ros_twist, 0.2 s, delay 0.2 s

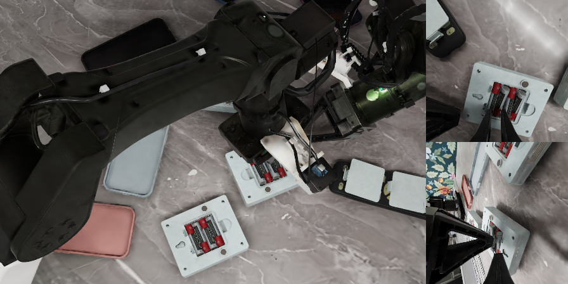R 271 -89 57, -28 80 -53, 33 -44 -84, 0. L 247 -45 53, -17 -17 -97, -62 78 -3, 14. Camera 11 13 723, 35 3 -94, 1 -100 -3

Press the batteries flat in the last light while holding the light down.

right_twist: {linear: {x: 0.000, y: 0.000, z: 0.000}, angular: {x: 0.00, y: 0.00, z: 0.00}}
right_gripper: {position: 0.000}
left_twist: {linear: {x: 0.012, y: 0.001, z: -0.021}, angular: {x: -0.01, y: 0.13, z: 0.24}}
left_gripper: {position: 0.003}
